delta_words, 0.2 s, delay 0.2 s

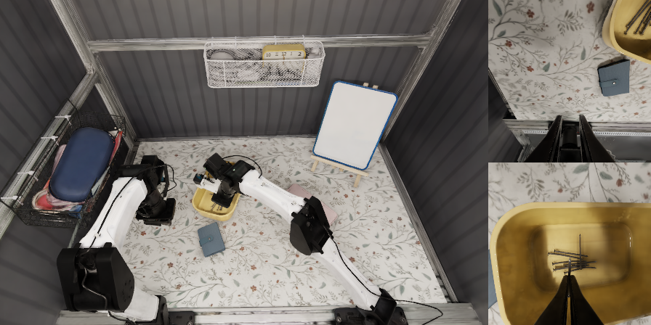R -106 826 496, -30 92 25, 36 -13 92, 2. L -268 741 358, 0 100 -2, 100 0 1, 23. Camera 890, -2 78 62, 100 2 0

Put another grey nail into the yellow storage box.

R left 4 down 21 away 2 tipaway 0 close 2 L right 0 tipaway 0 open 1
